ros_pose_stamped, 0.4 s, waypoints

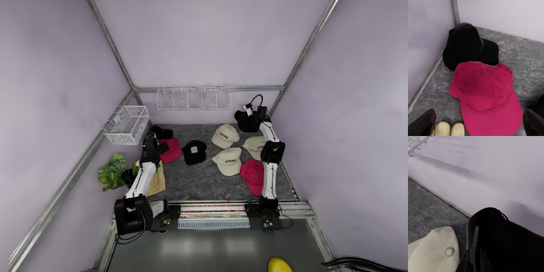R 661 -266 195, 70 60 -40, 61 -78 -10, 13. L 373 370 189, 80 22 -56, 29 -96 4, 91. Camera -104 60 872, 63 -1 -77, -2 -100 0
right_pose: {position: {x: 0.6607, y: -0.2660, z: 0.1946}, orientation: {x: -0.798, y: -0.248, z: -0.505, w: 0.217}}
right_gripper: {position: 0.0131}
left_pose: {position: {x: 0.3731, y: 0.3704, z: 0.1893}, orientation: {x: -0.872, y: -0.139, z: -0.466, w: 0.054}}
left_gripper: {position: 0.0912}

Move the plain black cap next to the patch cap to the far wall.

right_pose: {position: {x: 0.6749, y: -0.2916, z: 0.1731}, orientation: {x: -0.768, y: -0.253, z: -0.539, w: 0.237}}
right_gripper: {position: 0.0000}
left_pose: {position: {x: 0.3728, y: 0.3703, z: 0.1893}, orientation: {x: -0.872, y: -0.138, z: -0.466, w: 0.055}}
